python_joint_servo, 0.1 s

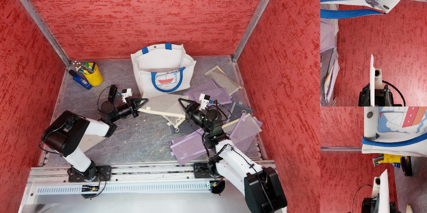R joints 19 52 13 36 -24 87, 279 -144 219, 74 66 -6, -2 -7 -100, 39. L joints -29 99 28 75 36 -96, 310 22 191, 42 -91 4, 6 7 100, 2. Camera -115 -40 934, 47 -1 -88, -3 -100 -1
right.servo_j([0.332, 0.909, 0.223, 0.633, -0.411, 1.525])
right.gripper.move(0.039)
left.servo_j([-0.501, 1.731, 0.490, 1.304, 0.629, -1.683])
left.gripper.move(0.002)

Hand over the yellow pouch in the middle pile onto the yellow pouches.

right.servo_j([0.238, 0.790, 0.199, 0.445, -0.575, 1.498])
right.gripper.move(0.050)
left.servo_j([-0.490, 1.723, 0.492, 1.307, 0.634, -1.682])
left.gripper.move(0.000)
